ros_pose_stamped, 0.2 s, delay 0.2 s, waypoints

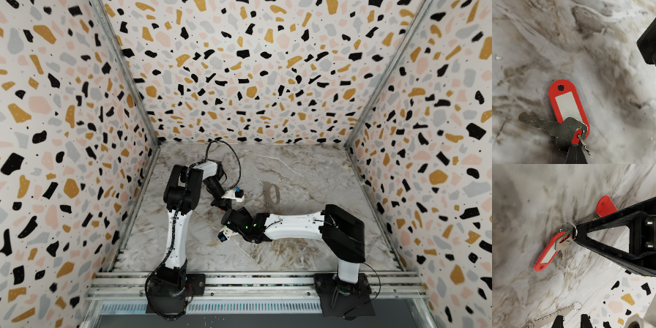R 247 75 76, 69 17 -70, 53 54 66, 12. L 290 124 19, -49 -49 -72, -87 33 36, 0. Camera -144 77 874, 64 -3 -76, -1 -100 3
right_pose: {position: {x: 0.2466, y: 0.0745, z: 0.0756}, orientation: {x: 0.409, y: 0.826, z: 0.250, w: 0.297}}
right_gripper: {position: 0.0124}
left_pose: {position: {x: 0.2904, y: 0.1237, z: 0.0194}, orientation: {x: 0.576, y: -0.728, z: 0.042, w: 0.369}}
left_gripper: {position: 0.0000}

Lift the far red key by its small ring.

right_pose: {position: {x: 0.2469, y: 0.0747, z: 0.0759}, orientation: {x: 0.411, y: 0.826, z: 0.249, w: 0.294}}
right_gripper: {position: 0.0127}
left_pose: {position: {x: 0.2993, y: 0.1276, z: 0.0257}, orientation: {x: 0.588, y: -0.774, z: -0.047, w: 0.233}}
left_gripper: {position: 0.0007}
